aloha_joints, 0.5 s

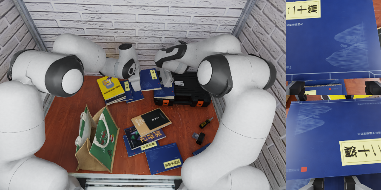R joints -8 30 18 -109 15 136 -55, 614 -170 149, -5 33 -94, 99 12 -1, 25. L joints -15 31 -13 -107 -5 145 105, 582 -20 154, 5 -21 -98, -99 -13 -2, 78. Camera -115 -40 891, 63 -1 -78, 1 -100 3
[-0.265, 0.544, -0.235, -1.875, -0.093, 2.539, 1.838, 1.00, -0.147, 0.517, 0.318, -1.907, 0.264, 2.374, -0.960, 0.32]

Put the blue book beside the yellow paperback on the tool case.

[-0.379, 0.709, -0.255, -1.621, -0.045, 2.449, 1.815, 1.00, -0.252, 0.415, 0.337, -2.035, 0.380, 2.396, -1.047, 0.33]
